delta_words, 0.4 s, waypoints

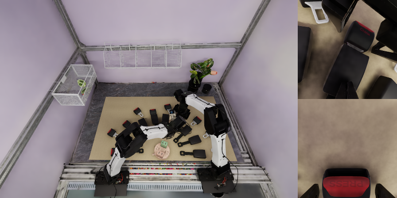R 215 888 512, -2 100 1, 85 2 -53, 76. L 172 869 431, 33 74 59, 94 -32 -12, 0. Camera 912, -2 79 61, 100 2 0

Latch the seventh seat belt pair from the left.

R left 1 up 62 away 12 tipaway 10 tipleft 4 open 1 L right 2 up 35 near 2 tipaway 2 cw 3 tipright 1
